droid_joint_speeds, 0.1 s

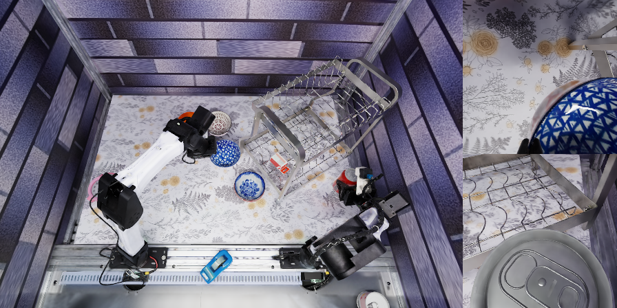R joints -58 75 33 -13 -54 -48, 256 -463 100, 87 14 -48, 14 -99 -3, 65. L joints -34 107 98 -63 7 -37, 346 54 155, 20 -27 -94, 1 -96 28, 3. Camera -86 -17 980, 46 -1 -89, 0 -100 1

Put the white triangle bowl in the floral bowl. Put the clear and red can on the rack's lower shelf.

[0.01, -0.12, 0.49, -0.58, 0.01, 0.06, 0.47, -0.36, 0.01, 0.16, -0.13, -0.12, -0.34, 1.00]
